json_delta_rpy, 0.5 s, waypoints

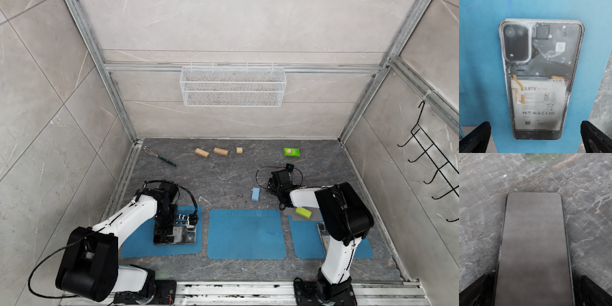R 426 -227 14, 67 -21 -71, -30 -95 0, 92. L 201 255 50, 0 -1 -100, -100 -7 0, 92. Camera -133 31 891, 66 -1 -75, 1 -100 1

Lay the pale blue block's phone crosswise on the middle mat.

{"right": {"rotation": {"roll": 0.1, "pitch": -0.1, "yaw": 0.0}, "grip": 1.00}, "left": {"position": {"x": -1.4, "y": -6.0, "z": -1.6}, "rotation": {"roll": 0.5, "pitch": -0.5, "yaw": -0.1}, "grip": 1.00}}
